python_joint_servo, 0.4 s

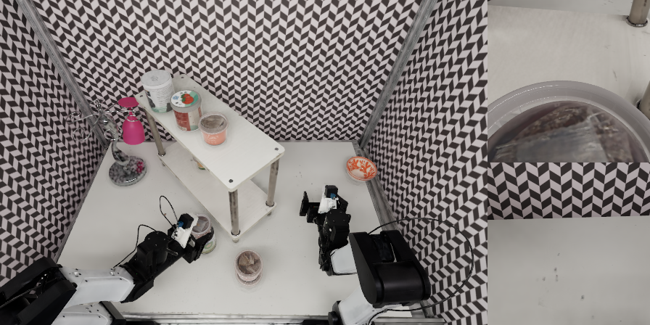R joints 4 91 14 68 5 2, 377 -297 127, 98 -4 -18, -4 -100 0, 90. L joints -39 76 11 47 0 1, 267 90 105, 73 -59 -34, -63 -78 0, 57. Camera -107 -48 883, 64 0 -77, 0 -100 -1
right.servo_j([0.063, 1.588, 0.246, 1.178, 0.094, 0.027])
right.gripper.move(0.090)
left.servo_j([-0.678, 1.334, 0.186, 0.815, -0.007, 0.017])
left.gripper.move(0.057)

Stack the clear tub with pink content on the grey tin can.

left.servo_j([-0.681, 1.321, 0.193, 0.794, -0.010, 0.016])
left.gripper.move(0.086)
